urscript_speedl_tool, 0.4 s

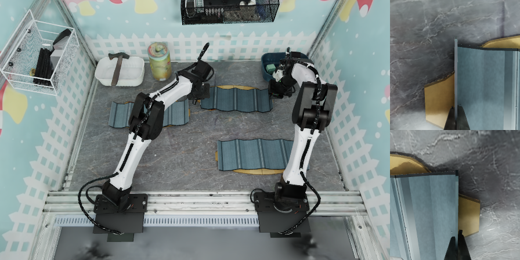R 342 861 645, -20 97 16, 97 22 -9, 1. L 13 872 666, 17 90 40, 98 -15 -8, 1. Camera 902, -2 88 48, 100 2 0

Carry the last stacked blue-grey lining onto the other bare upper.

speedl(in_tool([-0.002, 0.001, 0.001, -0.01, 0.00, 0.00]), a=5) # right
rq_move(255) # right
speedl(in_tool([0.000, 0.000, 0.000, 0.01, -0.01, 0.02]), a=5) # left
rq_move(255) # left
